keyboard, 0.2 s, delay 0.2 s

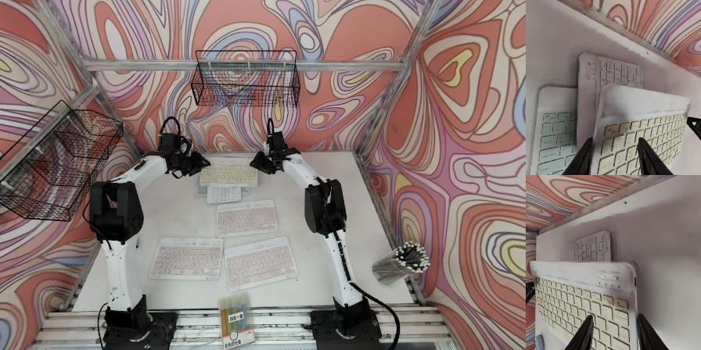R -33 704 625, -59 69 41, 77 64 3, 42. L -258 694 620, 46 72 52, 79 -60 12, 42. Camera 797, 0 78 63, 100 0 0

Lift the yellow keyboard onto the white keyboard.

R> a6 f22 w1 k1 e1 x1 L> a9 f21 s1 k1 x1
